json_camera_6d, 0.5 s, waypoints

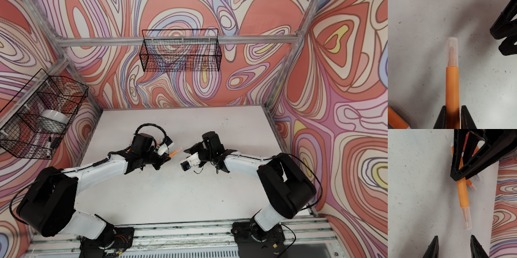R -32 123 795, -74 9 67, -31 -92 -23, 36. L -130 140 806, 54 13 83, 64 59 -50, 14. Camera 792, -1 -63 -78
{"right": {"position": [-0.032, 0.123, 0.795], "rotation": [-0.597, 0.376, -0.708, -0.313, -0.923, -0.226], "gripper": 0.036}, "left": {"position": [-0.130, 0.140, 0.806], "rotation": [0.556, -0.798, -0.233, 0.636, 0.589, -0.499], "gripper": 0.014}}

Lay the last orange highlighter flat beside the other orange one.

{"right": {"position": [0.053, 0.116, 0.774], "rotation": [-0.789, 0.040, -0.613, -0.181, -0.968, 0.171], "gripper": 0.036}, "left": {"position": [-0.157, 0.122, 0.848], "rotation": [0.260, -0.964, -0.054, 0.935, 0.265, -0.234], "gripper": 0.000}}
